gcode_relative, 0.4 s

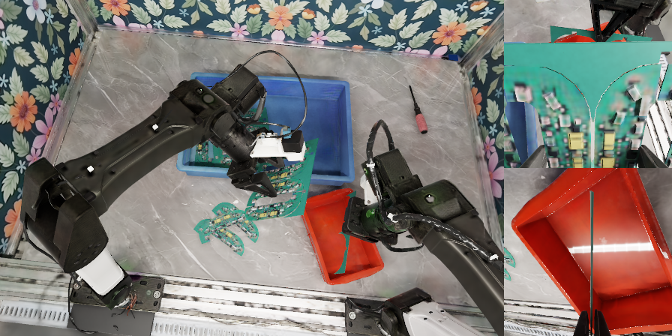R 167 -184 127, 4 24 -97, -16 -96 -24, 2. L 234 -15 196, -28 -68 -68, -96 18 21, 68. Camera -10 16 824, 38 2 -92, 10 -99 2

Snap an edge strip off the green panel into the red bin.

T1 G91 G1 X0.0 Y0.2 Z0.5 A0.0 B0.0 C0.0 S0.0
T2 G91 G1 X0.0 Y0.0 Z0.4 A-2.1 B-5.3 C-5.1 S63.8
